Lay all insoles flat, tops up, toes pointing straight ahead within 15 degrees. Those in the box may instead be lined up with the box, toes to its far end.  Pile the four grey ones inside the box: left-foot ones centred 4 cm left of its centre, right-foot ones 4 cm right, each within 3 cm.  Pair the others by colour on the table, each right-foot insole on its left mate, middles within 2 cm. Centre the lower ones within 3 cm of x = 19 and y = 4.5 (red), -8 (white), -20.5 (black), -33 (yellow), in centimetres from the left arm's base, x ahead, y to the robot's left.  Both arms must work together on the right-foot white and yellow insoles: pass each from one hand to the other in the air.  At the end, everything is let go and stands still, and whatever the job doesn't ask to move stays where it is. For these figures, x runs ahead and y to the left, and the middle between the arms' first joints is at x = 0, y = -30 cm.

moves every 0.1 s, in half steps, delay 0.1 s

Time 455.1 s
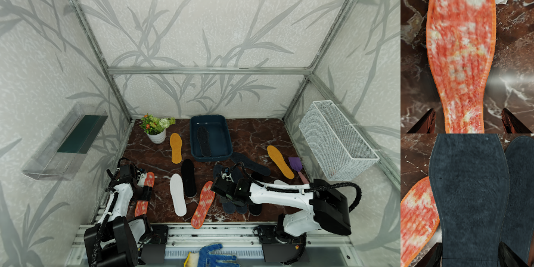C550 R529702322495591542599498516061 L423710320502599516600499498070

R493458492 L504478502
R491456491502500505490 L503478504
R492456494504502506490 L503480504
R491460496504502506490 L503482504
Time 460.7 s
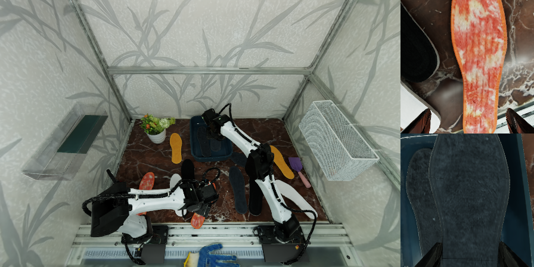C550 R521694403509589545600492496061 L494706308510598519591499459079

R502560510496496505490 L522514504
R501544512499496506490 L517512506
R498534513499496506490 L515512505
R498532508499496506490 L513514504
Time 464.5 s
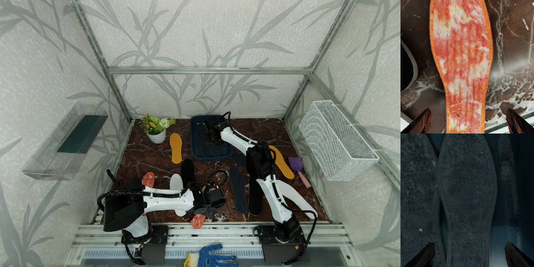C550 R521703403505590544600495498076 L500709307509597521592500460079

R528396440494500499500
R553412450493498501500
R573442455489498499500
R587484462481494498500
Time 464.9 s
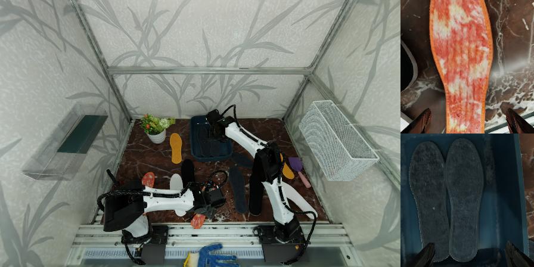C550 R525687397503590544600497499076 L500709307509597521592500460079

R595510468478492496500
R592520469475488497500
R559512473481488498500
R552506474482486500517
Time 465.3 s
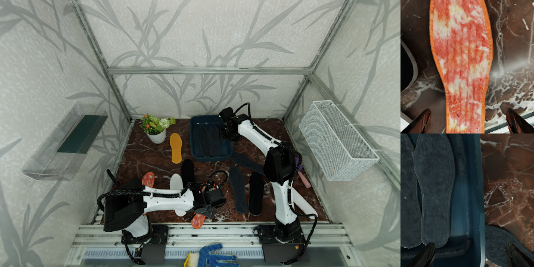C550 R542688395504593536600495500076 L500709307509597521592500460079

R559506473482484500517
R574512467478484500509
R559510473480488499500
R563512475480486499500
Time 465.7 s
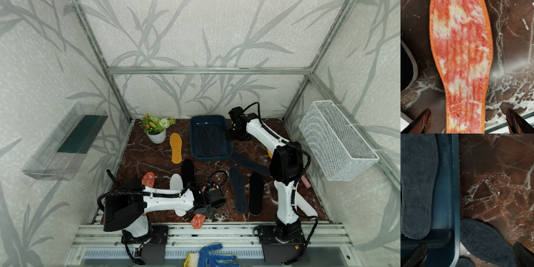C550 R552689393503596529600496505092 L500709307509597521592500460079

R563516470478484500500
R573520464473482500500
R556514467478486500500
R560516467478484500500
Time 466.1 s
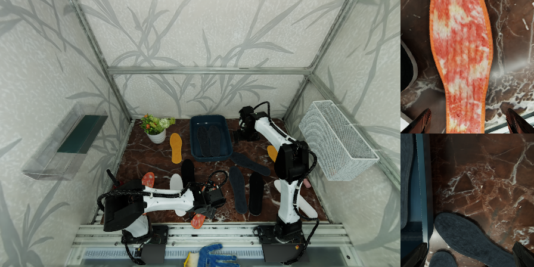C550 R564690392502598522599496509092 L500709307509597521592500460079

R561520465476482500500
R571526463473480500500
R553524468476484500500
R558530468476486500500
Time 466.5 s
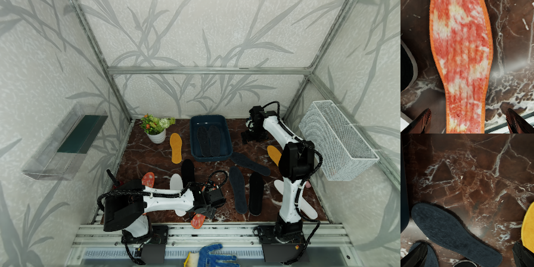C550 R575691389502599515599496515092 L500709307509597521592500460079

R559536469473484500500
R568542468471482501500
R552540474473486500500
R557544474473488500500
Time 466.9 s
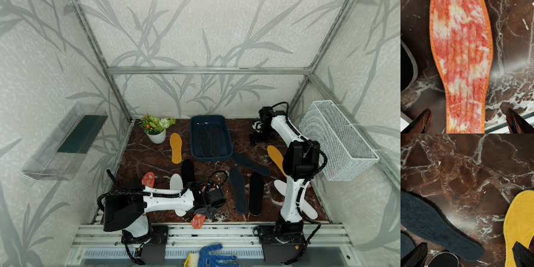C550 R588694387502600507598496520092 L500709307509597521592500460079

R557544474475486501500
R568546473475484501500
R551540476478488500500
R556542476479490501500
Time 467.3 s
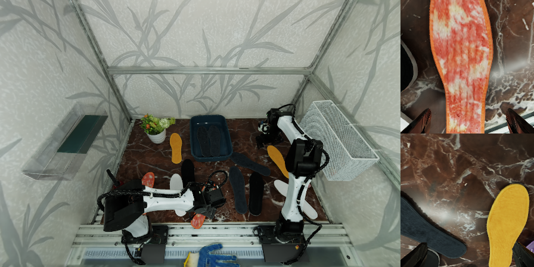C550 R597697386502600502597497524092 L500709307509597521592500460079

R553544477482490500500
R557546478484490501500
R541542480484494501500
R536544480486496502500
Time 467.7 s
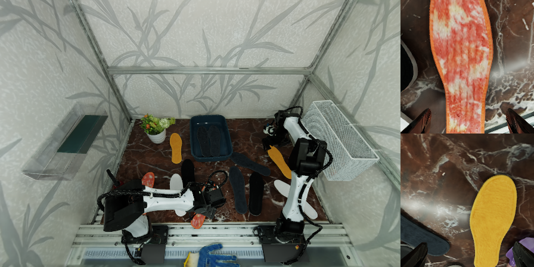C550 R606700384502600499596498526092 L500709307509597521592500460079

R527546482486494502500
R527548482488496503500
R524550478486496502500
R520548476485498504500
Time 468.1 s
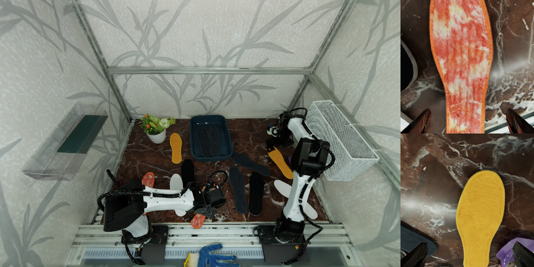C550 R610702384503600500596497528092 L500709307509597521592500460079

R514546480485498504500
R509546480485498504500
R509546480486498502500
R509546480488498503500
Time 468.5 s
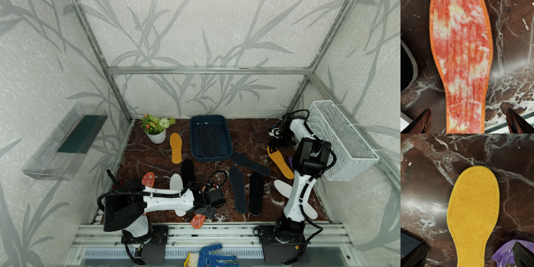C550 R613704384503600499596497528092 L500709307509597521592500460079

R510546478488498503500
R505542480487498505500
R501536480487498505500
R498534481485498504500
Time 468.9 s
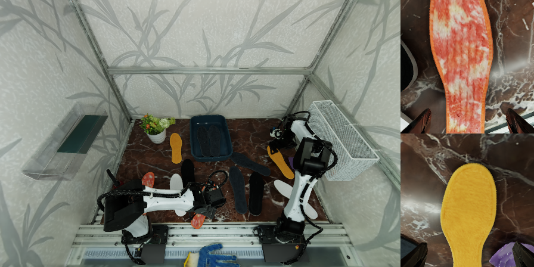C550 R615705383503600500596497528092 L500709307509597521592500460079

R496534480486500502500
R496534480486500502500
R495532482488500503500
R495528482488500503500
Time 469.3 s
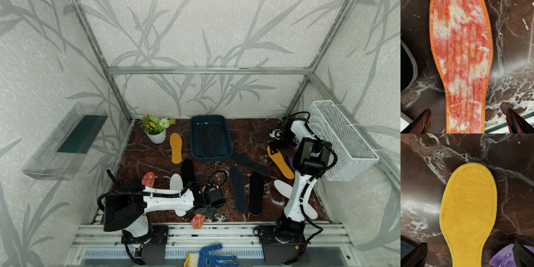C550 R615707383503600498596498529092 L500709307509597521592500460079

R495518487492500503500
R498508490
R497500492
R498498495
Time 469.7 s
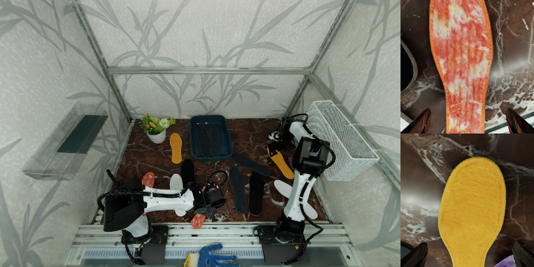C550 R614710382502600495596500529092 L500709307509597521592500460079

R499498497
hold
hold
hold
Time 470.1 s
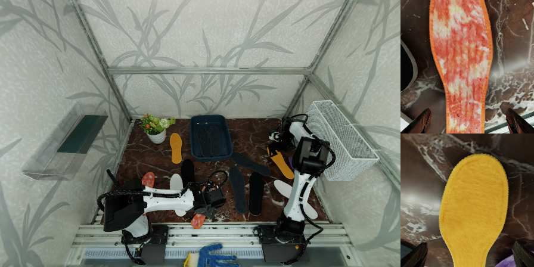C550 R614711381502600494596500529092 L500710308510597521592500460079

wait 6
R502514501 L497518501
R504532502 L496538500499498502500
R504538502 L494544499
R505536507503502499500 L487544498
R506530510 L491530500
R506528510 L495522502
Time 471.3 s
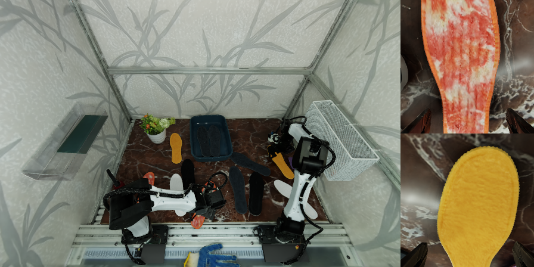C550 R614714380502600494596500529092 L499715307508597521592501460079

R505526507 L496520500
R504526506 L494520499
R504526506 L489520499
R504526506 L489520499
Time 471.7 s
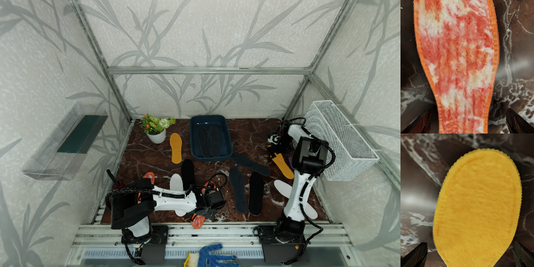C550 R614716381502600494596500529092 L500717308509597521592500460079

R504524506 L487520498
R503524504 L487518498
R503520504 L487514498
R503516504 L487514498
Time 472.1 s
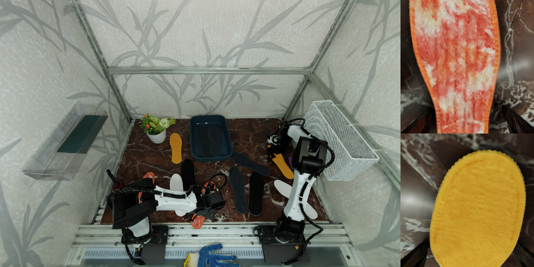C550 R614717381502600494596500529092 L500717308509597521592500460079

R504518502 L487514498
R502518501 L487514498
R504518502497502501473 L487516498499498502461
R502518501497502501473 L487516498499498502461
R504518502498502499485 L490516497499498502480
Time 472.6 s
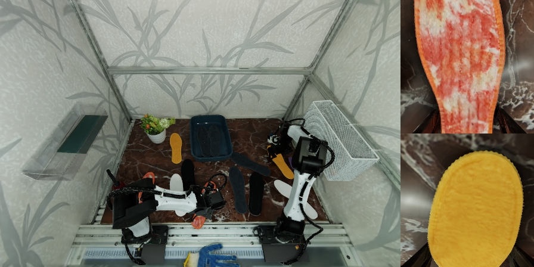C550 R615717381502600494596500529078 L500717308509597522592501460057

R504518502500502500487 L491514496497500501485
R502500501497502501487 L491498496497500501485
R501482498497502501487 L491484496497500501485
R491452496 L481462498
R479420492 L473442500
